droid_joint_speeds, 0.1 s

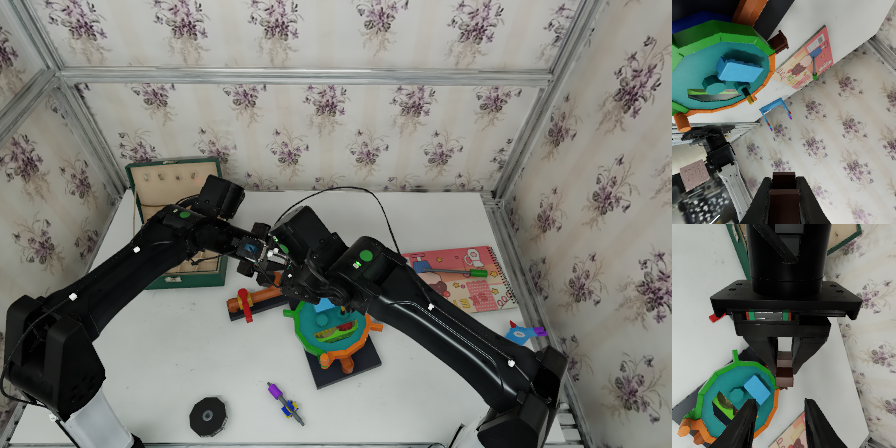R joints 51 92 97 -55 14 -31, 286 -1 284, 59 35 -73, 81 -32 50, 34. L joints -25 101 89 -45 48 -94, 332 15 225, 3 -82 -57, 80 -32 50, 16. Camera -113 -62 867, 65 -1 -76, 0 -100 2

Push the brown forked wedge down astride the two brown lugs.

[-0.07, 0.08, -0.07, 0.16, -0.04, -0.05, 0.61, 0.00, 0.00, 0.00, 0.00, -0.01, 0.00, 1.00]
